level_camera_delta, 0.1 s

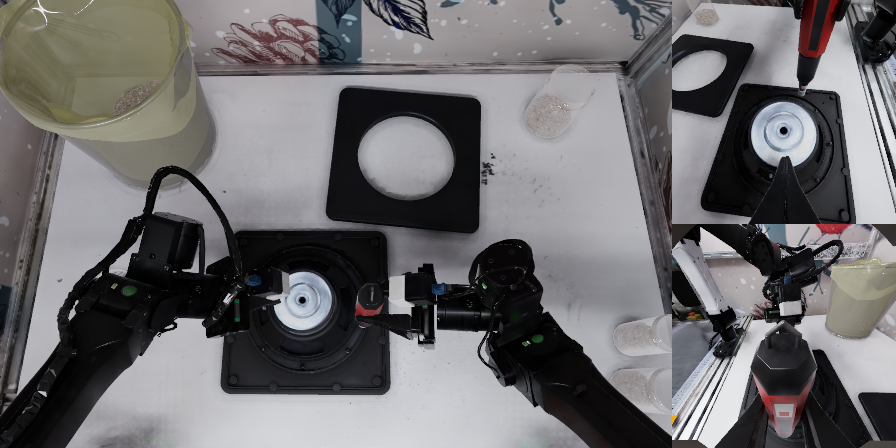R 33 653 98, -98 19 5, 6 5 100, 32. L -105 715 114, 73 68 5, 9 -3 -100, 0. Camera 848, -1 95 31, 100 1 0

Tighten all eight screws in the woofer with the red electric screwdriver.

R488488472503500502468 L500500500500500500500
